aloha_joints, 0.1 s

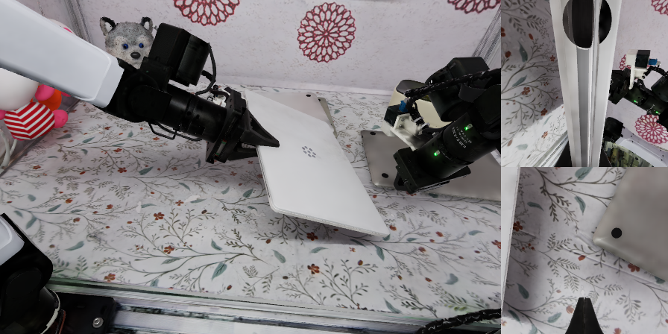R joints 15 71 39 -35 -2 -8, 258 -231 71, 38 13 -92, 39 -92 3, 0. L joints -33 84 40 7 44 -64, 244 11 144, 12 -89 -43, 6 -43 90, 15. Camera -149 22 431, 76 3 -65, 7 -100 4
[-0.570, 1.466, 0.701, 0.114, 0.763, -1.110, 0.16, 0.261, 1.238, 0.673, -0.603, -0.034, -0.135, 0.00]

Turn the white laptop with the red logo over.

[-0.568, 1.472, 0.698, 0.169, 0.789, -1.096, 0.00, 0.262, 1.240, 0.680, -0.601, -0.033, -0.131, 0.00]
